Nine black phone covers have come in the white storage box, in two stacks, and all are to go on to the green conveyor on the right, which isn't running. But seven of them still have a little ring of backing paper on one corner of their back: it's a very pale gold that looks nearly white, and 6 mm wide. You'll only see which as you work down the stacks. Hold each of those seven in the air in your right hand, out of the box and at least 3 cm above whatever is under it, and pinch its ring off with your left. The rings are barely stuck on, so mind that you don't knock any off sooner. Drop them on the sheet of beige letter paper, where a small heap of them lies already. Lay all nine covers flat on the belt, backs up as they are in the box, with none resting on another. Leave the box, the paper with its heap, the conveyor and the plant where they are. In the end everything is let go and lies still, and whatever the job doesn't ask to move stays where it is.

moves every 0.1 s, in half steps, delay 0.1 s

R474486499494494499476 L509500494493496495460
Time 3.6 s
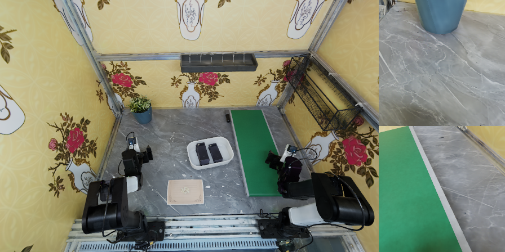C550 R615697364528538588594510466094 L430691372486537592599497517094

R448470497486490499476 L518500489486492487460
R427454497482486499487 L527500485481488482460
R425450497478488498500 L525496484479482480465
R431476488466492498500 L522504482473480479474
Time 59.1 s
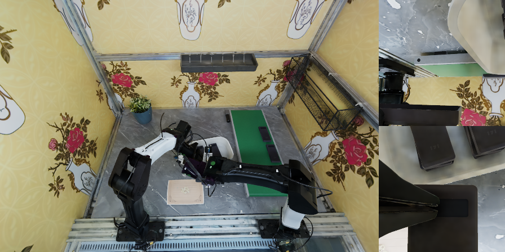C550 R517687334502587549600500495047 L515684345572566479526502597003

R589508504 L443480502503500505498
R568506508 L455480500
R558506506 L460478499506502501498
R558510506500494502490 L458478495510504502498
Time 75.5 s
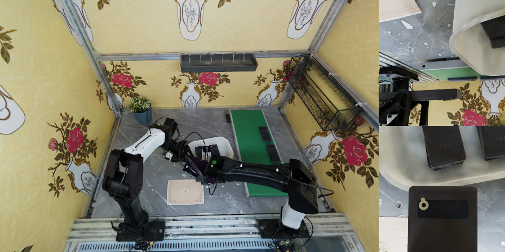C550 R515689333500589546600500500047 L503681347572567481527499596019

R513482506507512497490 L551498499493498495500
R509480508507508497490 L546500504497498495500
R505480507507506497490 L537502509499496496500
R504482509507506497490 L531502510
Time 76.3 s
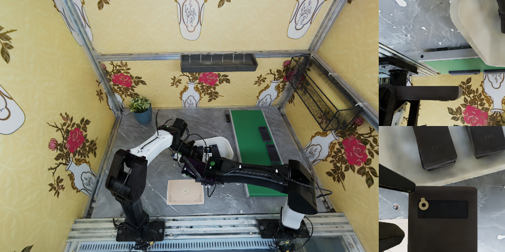C550 R517687334504587549600499495047 L512680345573565479527500596019

L517508507
L513508506
L509508508
L507508507
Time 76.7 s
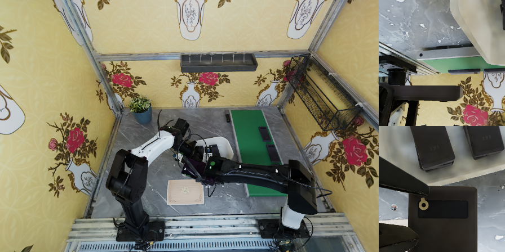C550 R517687334504587549600498495047 L514680345573565480527500596019

L507508507
L507508505
L507508505
L506508503
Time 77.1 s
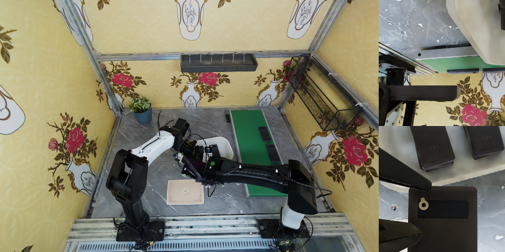C550 R517687334504587549600498495047 L514680345573565480526500597019

L502506502
hold
hold
hold
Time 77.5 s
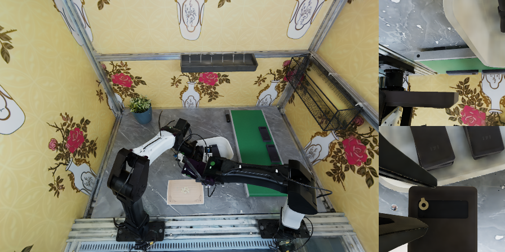C550 R517687334504587549600498495047 L515681346573565480526500597019

L502504498
L505510495
L505512495
L505514497
L502514500
L502514500
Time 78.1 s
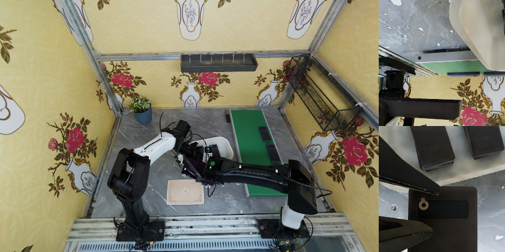C550 R517687334504587549600498495047 L515683345573565480526501597019

L502510500
L502504500
hold
hold
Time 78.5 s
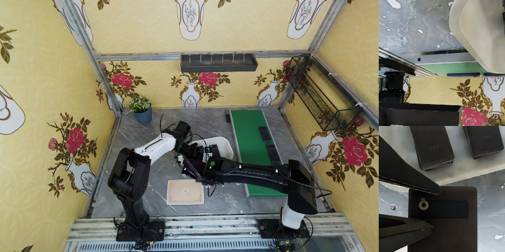C550 R517687334504587549600498495047 L515684345574565480526501597019

L500502500500500500480
L500502502500500500480
L500502500500500502494
hold
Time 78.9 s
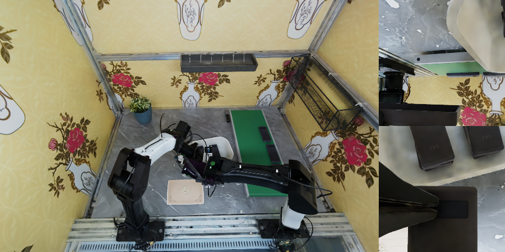C550 R517687334504587548600498495047 L515684345574564480526500597003

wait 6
L494486501
L489472504
R522502522 L471474503501500504498
R546508541 L457478502
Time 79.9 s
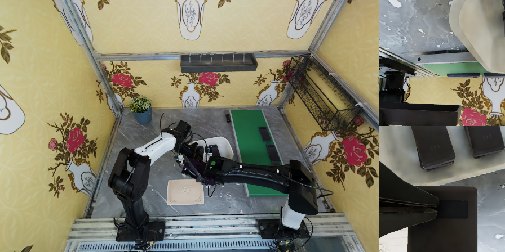C550 R517686334502587549600500495047 L515683345573566479526502597003

R567516557 L443486502503500507498
R559514547499500492490 L450490497501500506498
R547512543499494494490 L452488495505502507498
R541516542499490496490 L452486495507504505498
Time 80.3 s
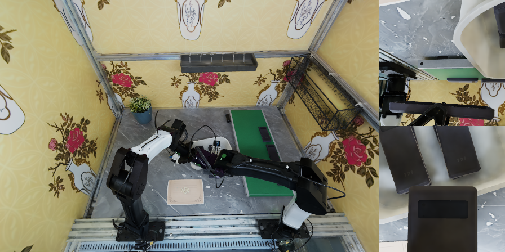C550 R526686343504587550600501492047 L509684345570568478525505597003

R558522549497490495490 L443486498509502506498
R546520539495494495490 L453482500509502504498
R540516540496490497490 L457488490511502506498
R537518541496488499490 L457494480513504508498
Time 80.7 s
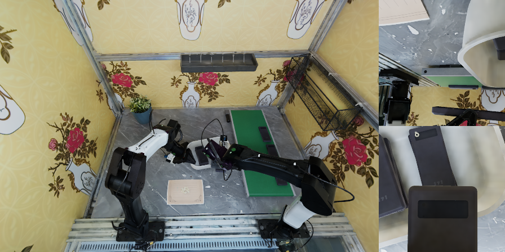C550 R535687351505586550600499492047 L502685346567571479525505597003

R552522548494490499490 L449500477512502510498
R540518538494492499490 L456496482511502508498
R536518537496490499490 L463502481510500510498
R538520539496488499490 L466510476510502510498
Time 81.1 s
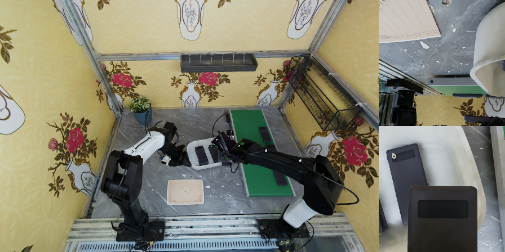C550 R544688358505587550600499491047 L497687343564574480526505597003

R550522550494488499490 L463516469512502512498
R538518539496490499490 L471506483513500508498
R534518539496488501490 L474508485515500507498
R535522541496488501490 L476512486515500507498
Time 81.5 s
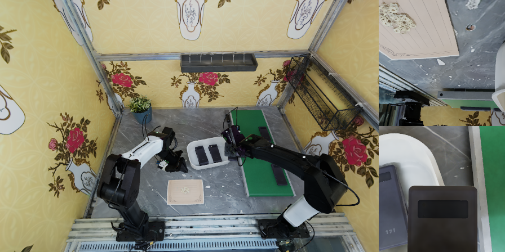C550 R553689366505587550600499493047 L493691337558579479526506596003

R548522551496488501490 L474520477515500509498
R537522541496492501490 L480510486515500507498
R531526540494488499490 L482512487515500507498
R533532544492488501490 L482514485517500509498
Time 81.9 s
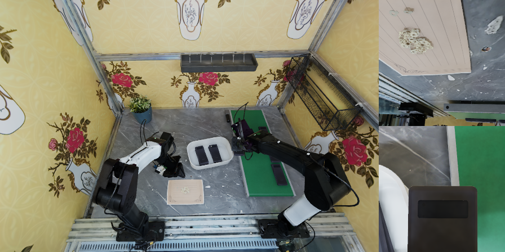C550 R562689373504586551600499493047 L490695333554582481526506596003

R543534556492488501490 L480522476514500511498
R532530548494490501490 L486512485513500508498
R527522552498488502490 L486514487513500508498
R529520556497486504490 L484518487513498508498
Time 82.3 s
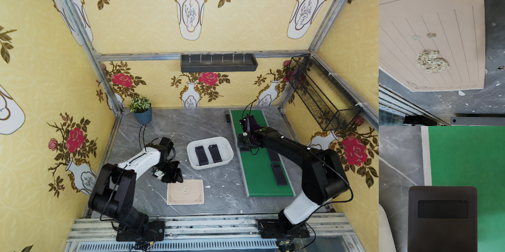C550 R570691379505587549600498493047 L487700329550585482526505596003

R539524568497488504490 L480524474512500510498
R531524556497490504490 L485514483513500508498
R529526554495490503490 L486514487513498508498
R531526556495488503490 L486518487515498509498
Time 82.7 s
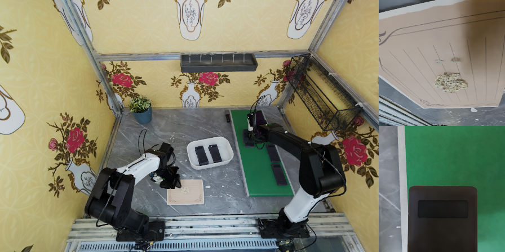C550 R579692387505587549600498494047 L485704324545588483527505596003

R541526566495488503490 L482526478512498510498
R534528549495490503490 L486516485513498508498
R534532549495490503490 L492504501511498504498
R531536552495488503490 L498494512512498500498
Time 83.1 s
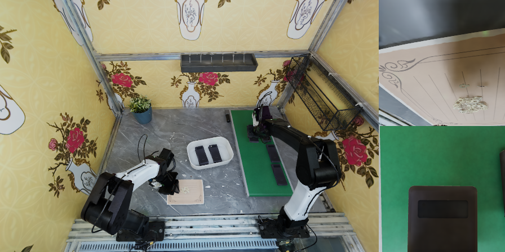C550 R587692395505587549600498494047 L483708319540590484526505596003

R534540561495488503490 L500492512510498500498
R530540550495490503490 L498492510508500499498
R517550531495492505490 L499492508508500499498
R500556522497490506490 L499492506506500499498
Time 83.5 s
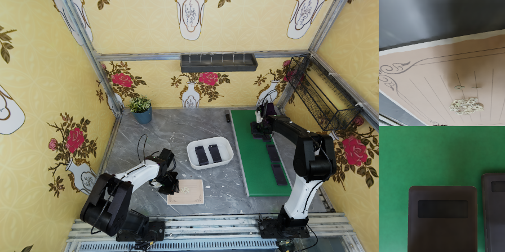C550 R595695402505587549600497495047 L482708320540591487526503597003

R494562519497492506490 L499494504
R493564517497492506490
R494564511495492505490
R493562507493494505490
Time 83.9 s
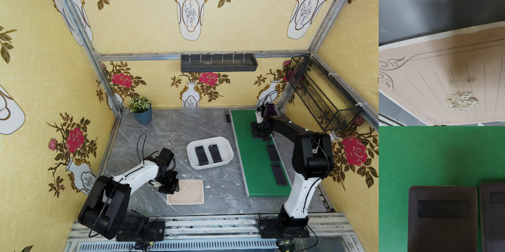C550 R595698405503586550600498497047 L483707321540591489526501597003

R495562503493494505490
R495562503493494505490
R496562501493494505490
R496560501493496505490
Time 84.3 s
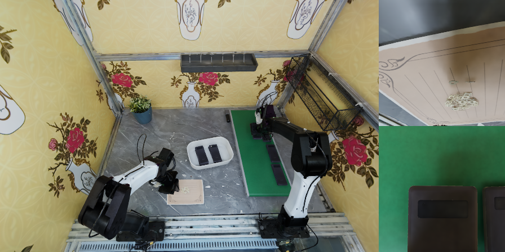C550 R595701406503586550600498498047 L483707321540591489526501597003

R494556499493496505490
R494550499493496505490
R494546497493496505490
R492546497491496504490
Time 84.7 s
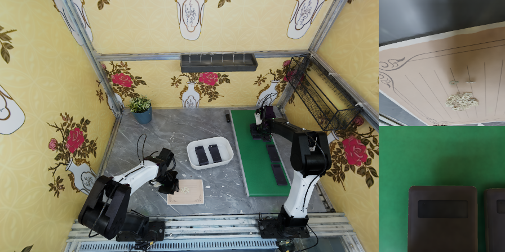C550 R595702406503586551600498498047 L483707321540591489526501597003

R493546495491496504490
R493548495491496504490
R495540495493496505490
R497524495495496503490
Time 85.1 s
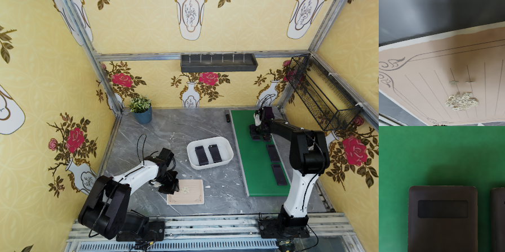C550 R595707406502588548600499499047 L483707321540591489526501597003

R498506500
R497498504
hold
hold
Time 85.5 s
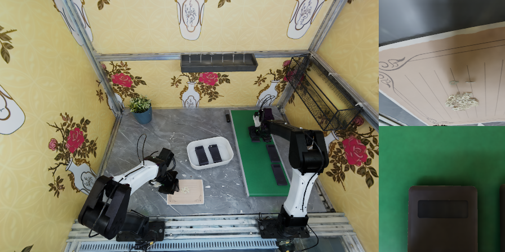C550 R595708405500588548600500500047 L483707321540591489526501597003

hold
R500500502500500500515 L500500498500500500518
R500498502500500500515 L500500498500500500518
R500500502500500500514 L500500500500500500513
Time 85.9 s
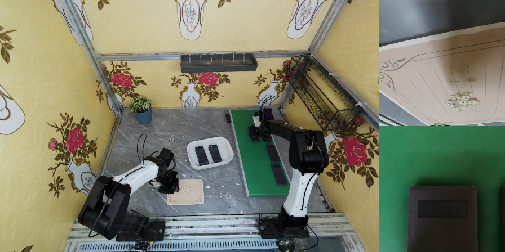C550 R595708406500588548600500500060 L482708321540591488526501597019

hold
hold
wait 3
R500478500
R500458498
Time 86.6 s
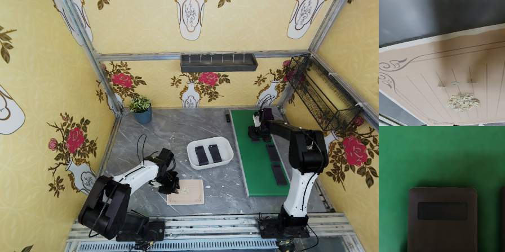C550 R595708406500588548600500500061 L482708321540591488526501597019

R491432494
R482410487
R481404482
R459412468504498501500
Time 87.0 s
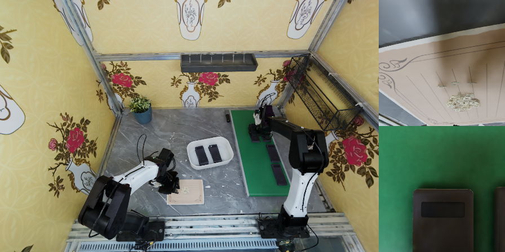C550 R594702405500589545600500501061 L482708321540591488526501597019

R438430458506496501500
R424450448
R422470439500498500500
R427476440500500498500
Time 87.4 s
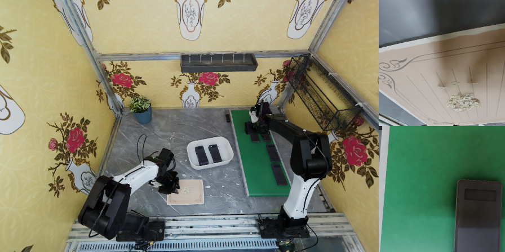C550 R582695400496588547600501507061 L482708321540591488526501597019

R435478442
R437474444504502499500
R437472446
R436472448506504499500
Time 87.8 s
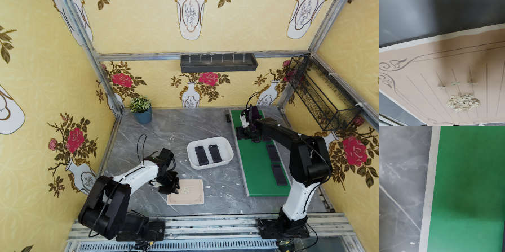C550 R569694392495589545599500511061 L482708321540591488526501597019

R436472448506504499500
R437474446504504499500
R441474447504504501500
R441476445504504501500
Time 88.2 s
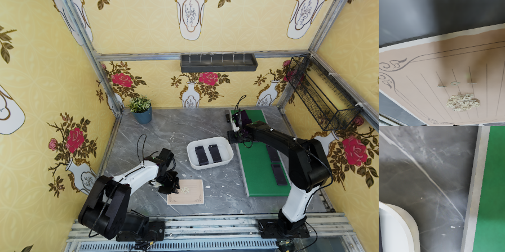C550 R555693386493589545599500515061 L482708321540591488526501597019

R441476443504504499500
R441476445504504499500
R441476445504504499500
R442474449506506499500
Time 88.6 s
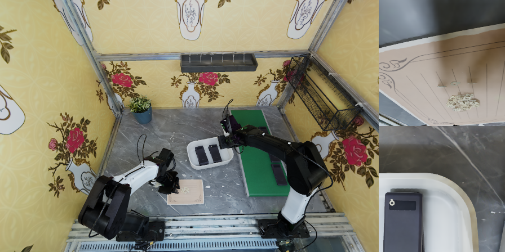C550 R543693377491589544598500519061 L482708321540591488526501597019

R444472451506506499500
R441470455508506501500
R438468458508506501500
R444472463506506501500
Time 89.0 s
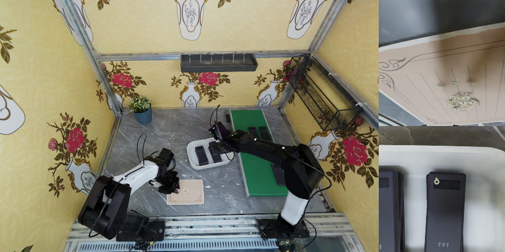C550 R531692369490589545597500522061 L482708321540591488526501597019

R464478475504506499500
R475490479502508498500
R483496481503508496500
R481496480503506496500
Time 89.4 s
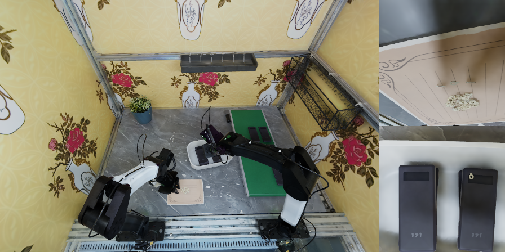C550 R523690365488588545597501523061 L482708321540591489526501597019

R479492482505506497500
R484490489505506497500
R489492492505506497500
R493492493505506497500
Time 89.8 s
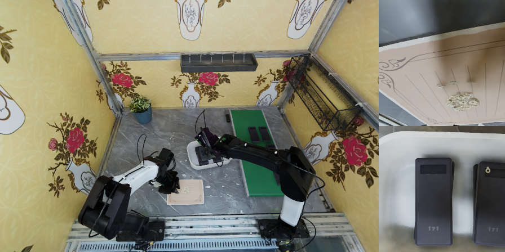C550 R518690362488588545597501524061 L482708321540591489526501597019

R496492491505506497500
R494492491505506497500
R493492493505506497500
R498492498503506496500
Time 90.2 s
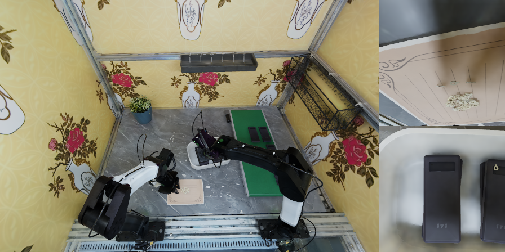C550 R516690360488588545597501525061 L482708321540591489526501597019

R504492499503506496500
R508492501505506497500
R510494500504506499500
R510494502504506499500
